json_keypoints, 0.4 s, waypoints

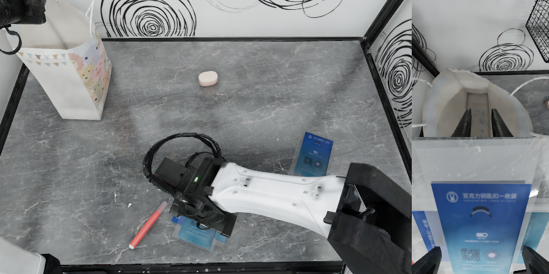R 154 -4 33, 0 3 -100, -36 -93 -2, 91. L 509 334 344, 86 0 -51, 0 -100 0, 24. Camera 3 1 721, 47 -1 -88, 0 -100 1
{"right": {"points": [153.9, -7.2, 152.7, 173.3, 48.2, 34.1, 133.7, -55.9, 31.4]}, "left": {"points": [405.5, 333.7, 405.2, 508.7, 312.0, 344.0, 508.7, 355.7, 344.0]}}

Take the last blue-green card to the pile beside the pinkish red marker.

{"right": {"points": [154.1, -8.7, 163.3, 173.8, 47.6, 45.0, 133.8, -57.2, 41.7]}, "left": {"points": [387.1, 330.8, 410.8, 490.2, 309.4, 349.3, 490.0, 353.4, 349.3]}}
